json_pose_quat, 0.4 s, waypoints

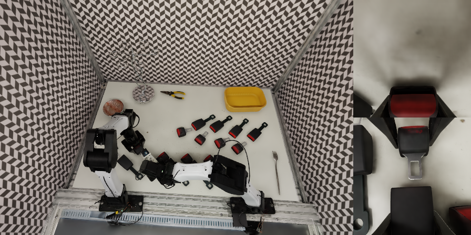R 178 182 20, 47 42 -78, 66 -75 -1, 49. L 271 260 19, -18 -18 -97, 68 -74 2, 50. Camera -117 49 971, 53 0 -85, 1 -100 0
{"right": {"position": [0.178, 0.182, 0.020], "rotation": [0.123, -0.882, -0.331, -0.311], "gripper": 0.049}, "left": {"position": [0.271, 0.260, 0.019], "rotation": [0.054, 0.924, 0.359, -0.116], "gripper": 0.050}}

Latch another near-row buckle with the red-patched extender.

{"right": {"gripper": 0.034}, "left": {"position": [0.268, 0.260, 0.020], "rotation": [0.053, 0.926, 0.356, -0.117], "gripper": 0.034}}
